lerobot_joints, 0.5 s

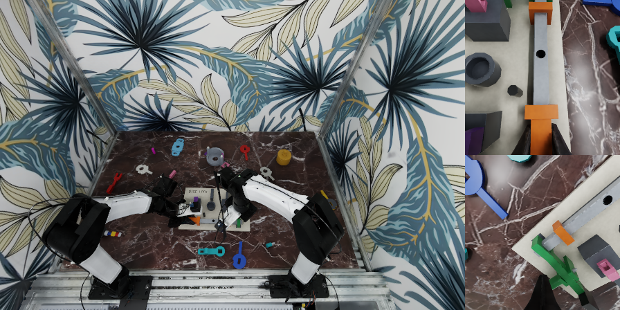R joints 42 97 71 -64 1 -94, 225 -106 87, 0 0 -100, 71 71 0, 0. L joints -25 95 43 -21 36 61, 231 84 23, -6 -64 -77, -100 4 4, 18. Camera -113 -65 890, 62 -1 -79, -1 -100 1
{"right_j1.pos": 41.6, "right_j2.pos": 96.8, "right_j3.pos": 71.2, "right_j4.pos": -64.0, "right_j5.pos": 1.3, "right_j6.pos": -94.0, "right_grip.pos": 0, "left_j1.pos": -25.3, "left_j2.pos": 94.9, "left_j3.pos": 43.2, "left_j4.pos": -21.0, "left_j5.pos": 35.8, "left_j6.pos": 60.5, "left_grip.pos": 19}

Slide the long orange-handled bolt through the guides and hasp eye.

{"right_j1.pos": 41.6, "right_j2.pos": 96.8, "right_j3.pos": 71.3, "right_j4.pos": -63.9, "right_j5.pos": 1.3, "right_j6.pos": -94.3, "right_grip.pos": 0, "left_j1.pos": -24.1, "left_j2.pos": 96.4, "left_j3.pos": 45.5, "left_j4.pos": -20.2, "left_j5.pos": 35.3, "left_j6.pos": 63.5, "left_grip.pos": 3}
